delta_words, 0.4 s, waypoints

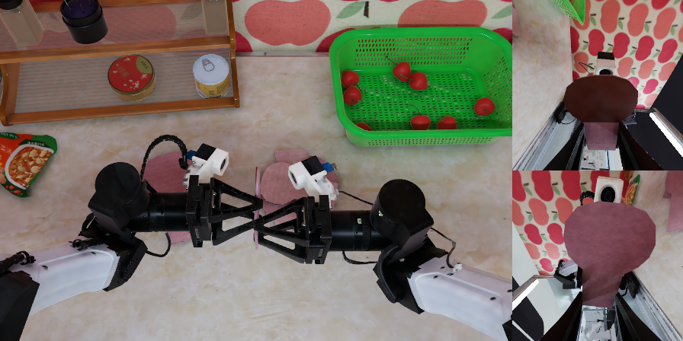R 8 632 245, -100 1 0, 1 100 -3, 43. L -6 637 278, 100 -1 0, -1 -99 13, 41. Camera 848, 0 88 48, 100 0 0

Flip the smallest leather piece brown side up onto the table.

R tipaway 1 open 22 L up 2 away 1 close 8
